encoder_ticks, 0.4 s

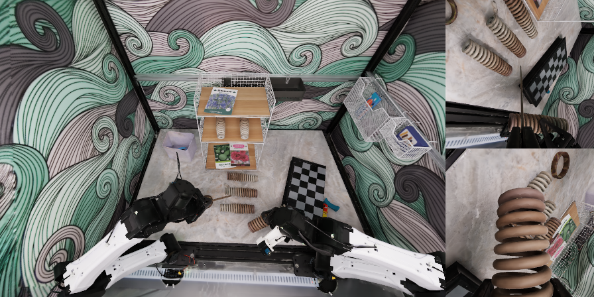R joints 71 55 50 -50 15 -76, 123 -79 187, 44 45 -78, 46 64 62, 48. L joints -48 43 60 -62 0 -91, 144 146 265, 49 -53 -69, 47 -51 72, 3. Camera -101 60 897, 61 7 -79, 8 -100 -2
2852,2673,2618,1478,2219,1184,48,1505,2536,2736,1342,2045,1014,3

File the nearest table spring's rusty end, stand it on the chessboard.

2872,2598,2688,1437,2304,1033,22,1364,2583,2793,1316,2047,1011,0
